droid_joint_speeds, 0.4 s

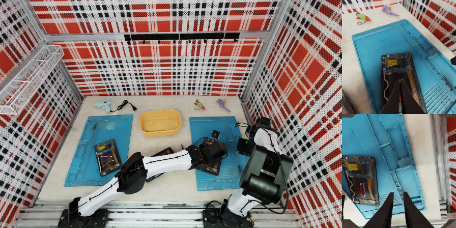R joints -27 91 59 -50 -7 -10, 280 -426 81, 19 3 -98, -29 -95 -8, 19. L joints -70 151 133 -31 -28 -31, 300 -276 75, 64 -38 -67, -48 -88 4, 1. Camera -135 -86 873, 65 2 -76, 1 -100 -2

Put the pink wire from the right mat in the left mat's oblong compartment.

[0.00, 0.00, 0.00, 0.00, 0.00, 0.00, 0.76, -0.07, 0.18, 0.24, -0.16, -0.05, -0.10, 0.82]
